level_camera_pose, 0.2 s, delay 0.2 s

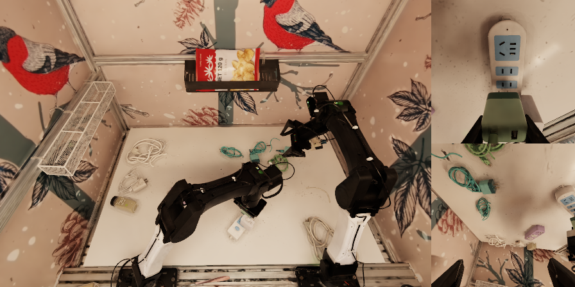R 263 642 535, -50 85 17, -8 15 -98, 93. L 113 785 333, -1 100 2, 75 2 -66, 41. Camera 882, -1 77 64, 100 1 0
R566660384450585517492515402093 L528696333499600502575502434041

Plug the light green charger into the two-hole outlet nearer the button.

L529697333501600501575500433000
